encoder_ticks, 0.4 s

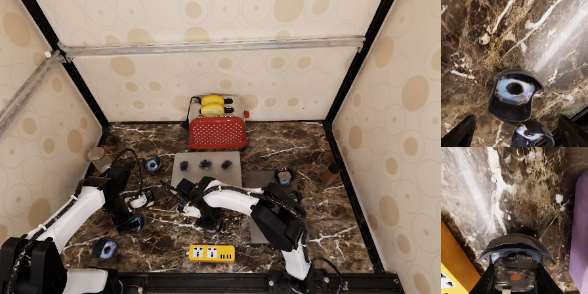R joints 56 111 79 -60 0 -17, 201 -22 45, -1 -2 -100, 95 -31 -1, 42. L joints -12 79 53 -64 0 51, 213 272 82, -2 1 -100, -87 -50 1, 92. Camera -110 -72 903, 61 0 -79, -4 -100 -3
2683,3307,2942,1371,2049,1855,42,1916,2952,2650,1325,2047,2626,92

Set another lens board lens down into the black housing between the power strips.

2683,3311,2935,1385,2050,1856,31,1916,2952,2650,1326,2047,2626,92
